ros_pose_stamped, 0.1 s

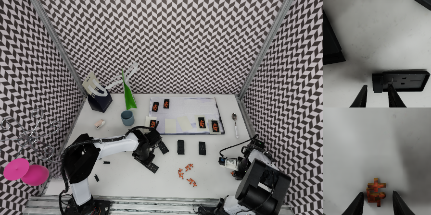R 190 -419 13, 0 0 -100, 94 -35 0, 40. L 224 64 24, -1 -1 -100, -51 -86 1, 32. Camera -102 -61 881, 64 5 -77, 6 -100 -2
right_pose: {position: {x: 0.1900, y: -0.4187, z: 0.0130}, orientation: {x: 0.820, y: 0.572, z: -0.001, w: 0.001}}
right_gripper: {position: 0.0398}
left_pose: {position: {x: 0.2241, y: 0.0637, z: 0.0237}, orientation: {x: 0.965, y: -0.263, z: -0.005, w: 0.005}}
left_gripper: {position: 0.0319}

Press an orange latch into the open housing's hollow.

right_gripper: {position: 0.0338}
left_pose: {position: {x: 0.2230, y: 0.0654, z: 0.0228}, orientation: {x: 0.962, y: -0.272, z: -0.006, w: -0.005}}
left_gripper: {position: 0.0321}
